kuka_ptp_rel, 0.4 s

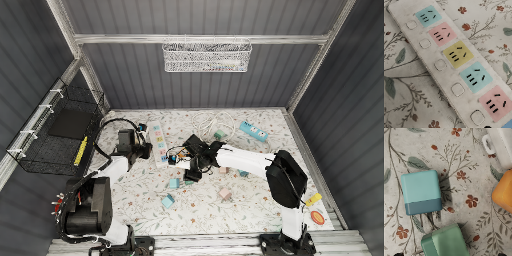R joints 50 114 85 -35 -11 -33, 278 79 88, 11 45 -89, 99 -10 7, 67. L joints 0 88 47 -2 13 12, 408 268 114, 71 -22 -67, -30 -96 0, 47. Camera -114 66 874, 64 -2 -77, -3 -100 0

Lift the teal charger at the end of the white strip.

R: PTP_REL {A1 1.21, A2 3.42, A3 5.40, A4 -3.81, A5 -0.31, A6 -1.34}
R: GRIP(66.2)
L: PTP_REL {A1 0.05, A2 0.61, A3 1.02, A4 -1.24, A5 0.75, A6 0.65}
L: GRIP(46.4)
